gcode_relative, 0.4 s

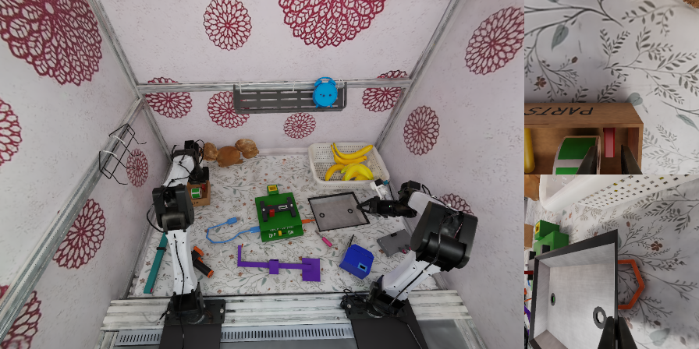R 346 -345 92, 43 63 -64, 10 -74 -66, 2. L 524 351 73, 26 2 -97, 10 -100 1, 21. Camera -121 67 881, 64 -1 -77, -3 -100 -2

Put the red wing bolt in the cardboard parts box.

T1 G91 G1 X0.0 Y0.0 Z0.0 A0.0 B0.0 C0.0 S0.0
T2 G91 G1 X-0.4 Y-0.9 Z15.0 A0.3 B0.0 C-0.1 S20.1
